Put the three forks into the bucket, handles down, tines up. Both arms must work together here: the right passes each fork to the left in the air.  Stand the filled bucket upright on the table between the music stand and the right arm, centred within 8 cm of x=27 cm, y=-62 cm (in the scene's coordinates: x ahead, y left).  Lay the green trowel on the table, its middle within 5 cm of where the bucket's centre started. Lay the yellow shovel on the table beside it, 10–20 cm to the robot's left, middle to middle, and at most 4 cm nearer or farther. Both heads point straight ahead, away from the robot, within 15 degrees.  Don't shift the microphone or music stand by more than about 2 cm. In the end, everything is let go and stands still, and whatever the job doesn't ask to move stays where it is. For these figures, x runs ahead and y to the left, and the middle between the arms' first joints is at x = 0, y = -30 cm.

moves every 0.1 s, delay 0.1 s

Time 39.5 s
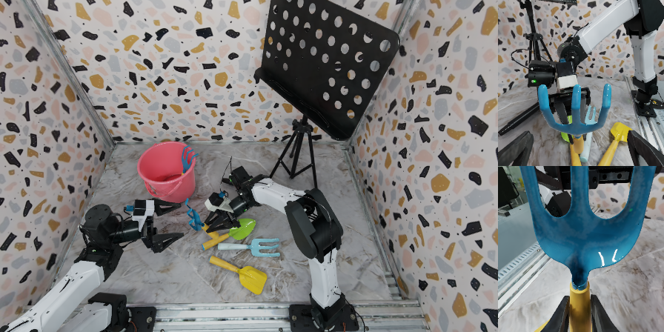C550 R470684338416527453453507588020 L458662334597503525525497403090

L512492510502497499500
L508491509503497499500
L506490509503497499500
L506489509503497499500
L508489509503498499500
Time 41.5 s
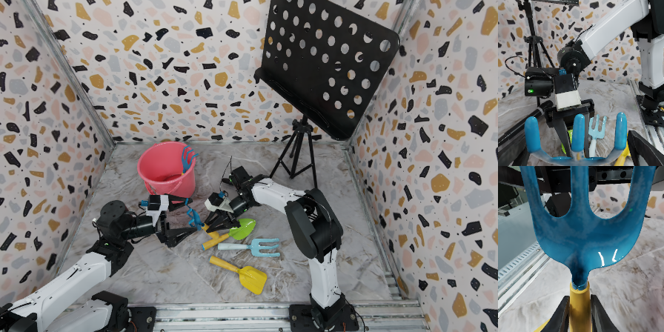C550 R470684338416528453453507588020 L465660337596502527528499404073

L500500500500500500460
L500500500500500500460
L500500500500500500460
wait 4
R501500500500500500526
R501500500500500500526
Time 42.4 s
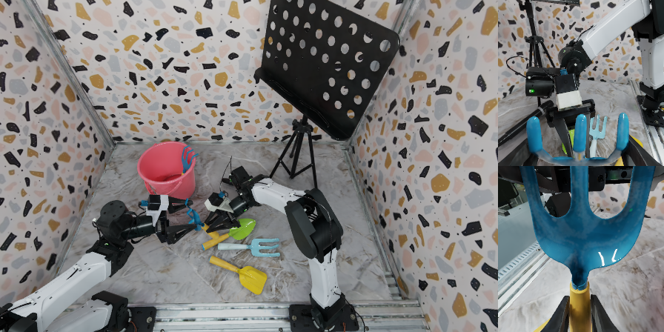C550 R470684338416528453453507588022 L465660337596502528528499404073

R500500500500500500522
hold
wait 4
R508497505501501499500
R516493509501501498500
R521489512502503494500 L496491507499494500490
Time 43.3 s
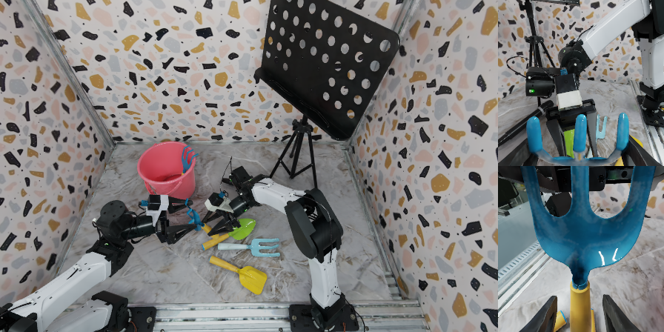C550 R471684339416528453454508588044 L465660337596502528528499404073

R521487512504504491500 L493481514499487501490
R518490506505505485500 L489472520498481502490
R516490501506506481500 L487468524498477502490
R514490500508508478500 L485473528495474503490
R512494500509510476500 L483479532493472503490
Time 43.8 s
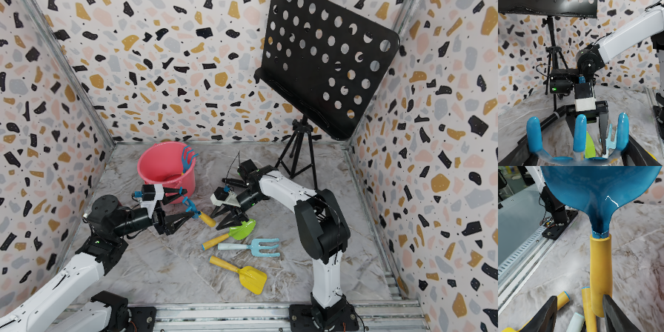C550 R478680342419543461461509592044 L462648343589502545545500410073

R513502501508512474500 L481482534493470504490
R512510499507512472500 L479481534494468504490
R515518498507512472500 L478481533494468504490
R517524498507513471500 L477482534494467504490
R520529497507513471500 L475485535494467504490
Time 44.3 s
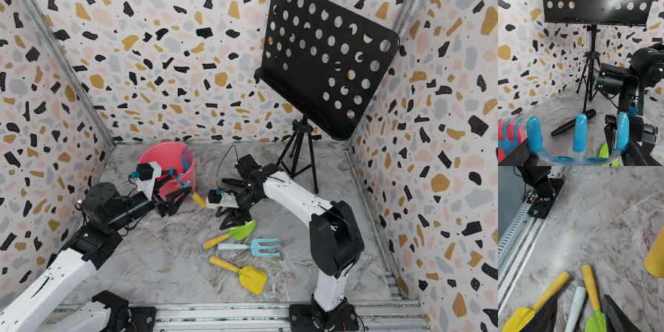C550 R481681341431569476475508596044 L458637355570507571572499430073

R521531498508514472500 L474488535494467504490
R522534499509513473500 L473489534495466503490
R522534500510513474500 L473488532496466503490
R519531503510511478500 L472488531496466503490
R517528505510510481500 L471488531497466502490
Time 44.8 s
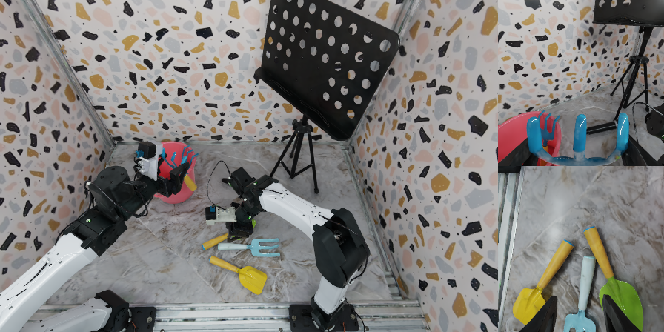C550 R488694336456589488490508599044 L452631367540514591592500460073

R514522507509509485500 L470489530497467502490
R511518506509508487500 L470490528497467502490
R508513506508506491500 L471492526497467503490
R506510505507504493500 L472493525497467503490
R505507505506503494500 L472496524497467503490
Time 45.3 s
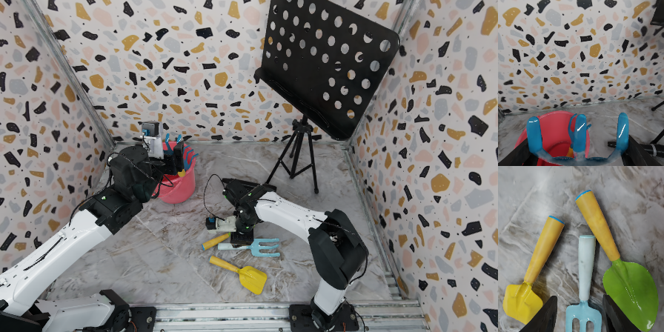C550 R492701336469595496498504600044 L446626378508517598600502492073

R503505505505503495500 L471498523497467503490
R502503504504502497500 L471500522497468503490
R501502503503501498500 L472501521498468503490
R501501503503501498500 L473504520498468503490
R500500503 L473506519497468503490
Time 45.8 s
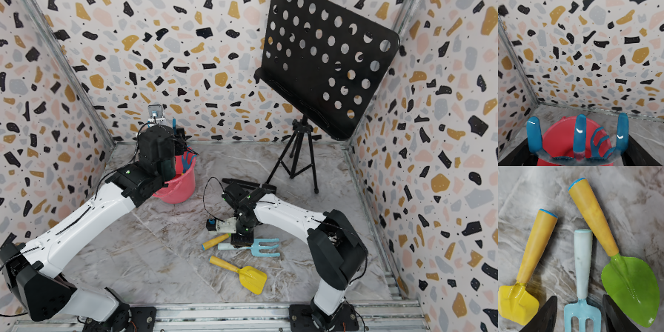C550 R493703336473596499501501600044 L439625391469519593595506531073

R500500502 L474510517496469503490
R500500502 L472513516496470503490
L470521513494473503490
L471527511493476502490
L473535508491482501490
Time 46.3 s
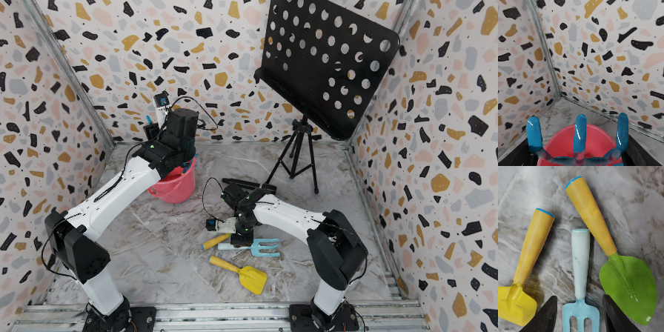C550 R493703337474597501501499600044 L433629400442522579581507558073

L476540506490486499490
L477544504490491498490
L480542504490493497490
L485533502492496498490
L489533503492497499490
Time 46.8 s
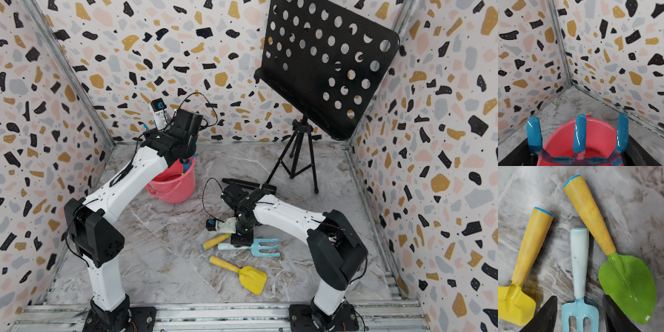C550 R493703337474597502501499600044 L427640404435531570575508566073

L492533503492498499490
L492533503491499500490
L491533503491499500490
L492530502491499501490
L492527501492498501490
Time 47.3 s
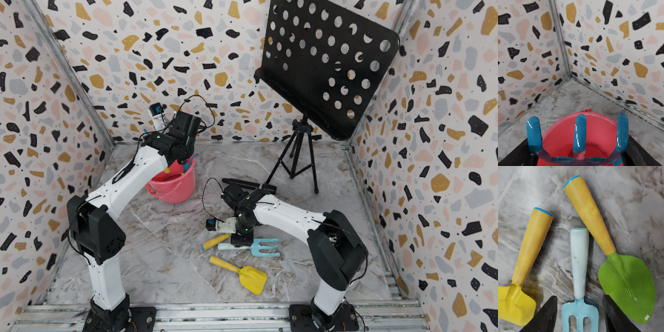C550 R493703337474597502501499600044 L425647405437536568575507566073

L494523500493498502490
L493522499493498502490
L492521499493499502490
L492519499494499502490
L492520499493498502490
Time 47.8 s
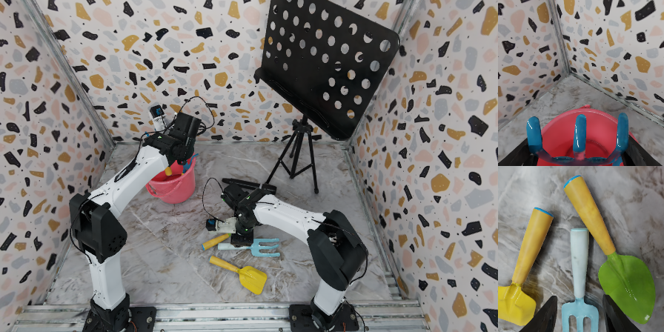C550 R493703337474597502501499600044 L425650406437539567575507566073

L493518500494498502490
L493516499495498502490
L493513499495498502490
L493511498496498502490
L493511498496499503490
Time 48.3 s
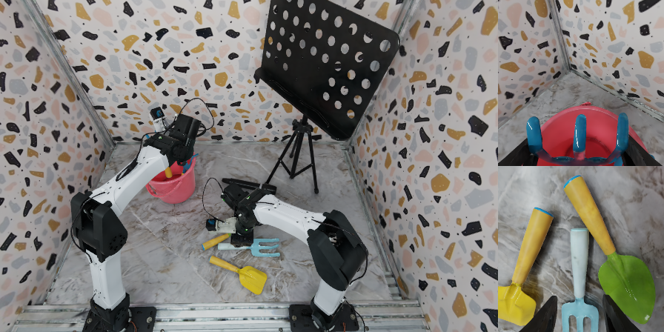C550 R493703337474597502501499600044 L425652406437540567575507566073

L494510498496499503490
L493510498496499503490
L494507498496499503490
L496506498497499502490
L498505498497499502490
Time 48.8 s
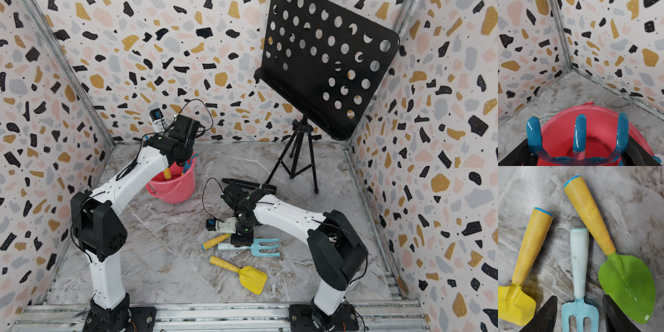C550 R493703337474597502501499600044 L424654406437541566574509566073

L499504498
L499503499
hold
L500498500
L500497500
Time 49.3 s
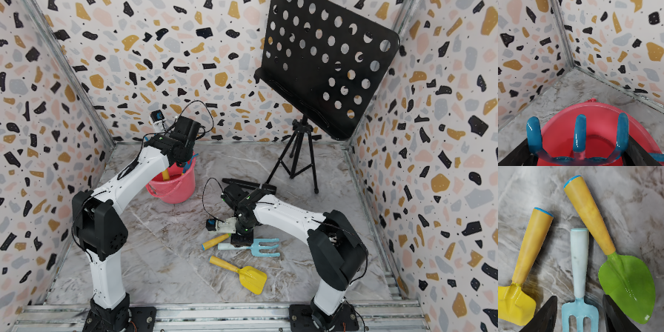C550 R493703337474597502501499600044 L423656406436542564574513566073

L500497500
L500496500
L500496500
L500496500
L500496500
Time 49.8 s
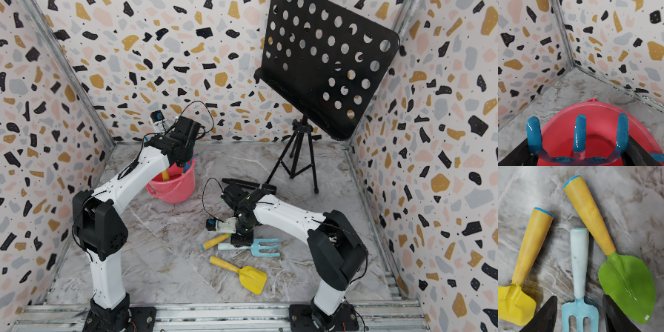C550 R493703337474597502501499600044 L423656406435542564574513566073

L501497501
L501497500
hold
hold
hold
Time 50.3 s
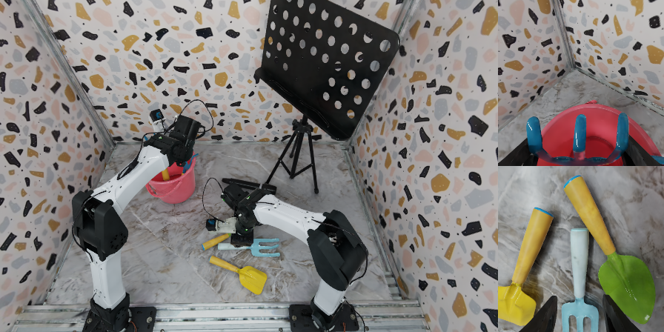C550 R493703337474597502501499600044 L423655406435541564573512567073

hold
R497505499502500494494 L496512503498500498490
R494509498505501488494 L492524506496500496490
R493515499508502482500 L488536510493499494490
R494519504510504479500 L486546512491499492490
R500516508508505482500 L491540510492500493490
R503516510507505486500 L494536507493501493490
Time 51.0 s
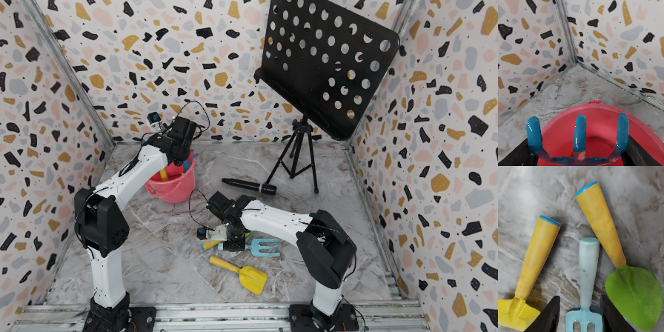C550 R488708334489599507498492600039 L418663408435547559571513569073

R505514511506505489500 L496530505494502493490
R503515510505504491500 L496530506494501493490
R501512509504503493500 L497525505495501494490
R500513509504502495500 L498524505496501494490
R499512510504502497500 L499520504497501494490
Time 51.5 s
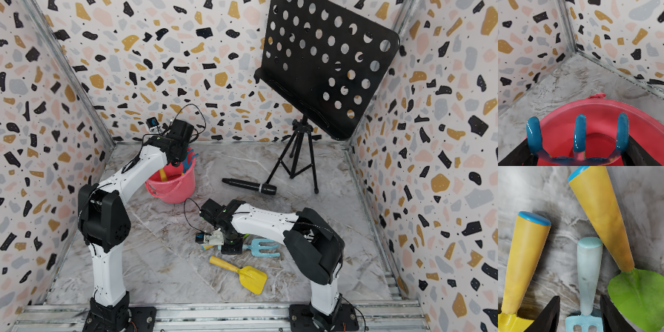C550 R490712334497599510500490599039 L417670410437553556572513568073

R499513509503501498500 L498518503497501495490
R500515508502501497500 L498519504497501495490
R503517506501501496500 L498520504496501496490
R504517506501501496500 L499520503496501496490
R505517505501501496500 L499519503497501496490
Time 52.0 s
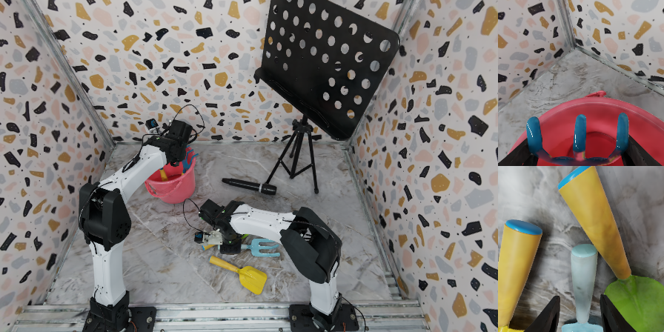C550 R488714335496599512500488599039 L416674411438556555572513568073

R505517506501501496500 L499518503497501496490
R505515506501501496500 L499515502497501496490
R505513505501501496500 L499514502498501496490
R505511505501501496500 L500512501498501497490
R506510505501501496500 L500511501498501497490
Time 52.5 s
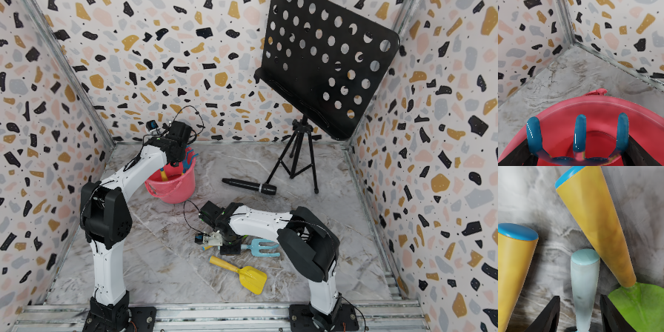C550 R488715336496599512500488599039 L415675411438557555572513568073

R506510505501501496500 L500511501498501497490
R506510504501501496500 L500510500498501497490
R505508503501501496500 L500510500
R504505502 L501507500
R502501502 L501503501
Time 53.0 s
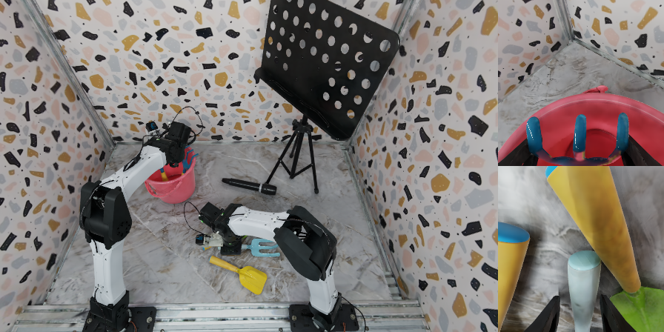C550 R489718336499599512500488599039 L415678411440559554573512568073

hold
hold
hold
hold
R499500500500500501461 L499499500500500500514
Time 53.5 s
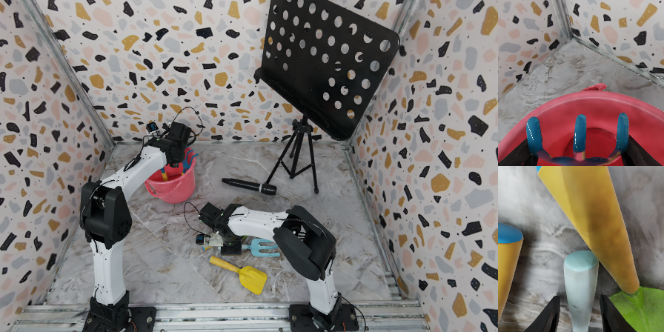C550 R489718337500599513500487599039 L416678411441560554573512567073

R500501500500500500461 L499499500500500500513
R500501500499500500479 L499499500500500500512
R500501500499500500479
R500489499499500501479
R502478499
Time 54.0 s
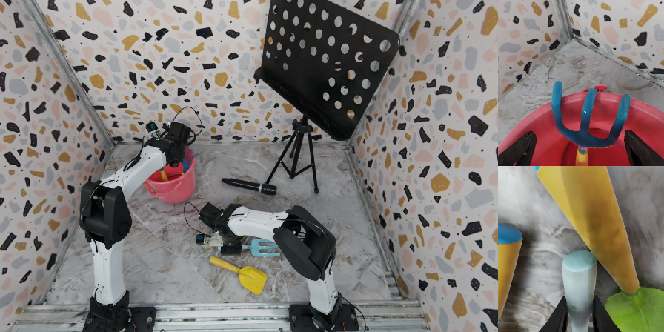C550 R489718337500599513500487599022 L415678411441560554573512567084

R501468500498503502490
R500460502498505503490
R497457503497509507490
R496458501495512508490
R496465500492517509490
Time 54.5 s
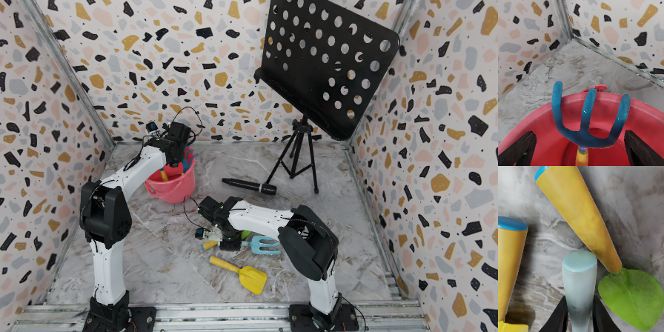C550 R489710338499599511507489599022 L415678411441560554573512567084

R494470499489520510490
R493474499488522511490
R492477498487523511490
R491480497486524511490
R489482497485524510490
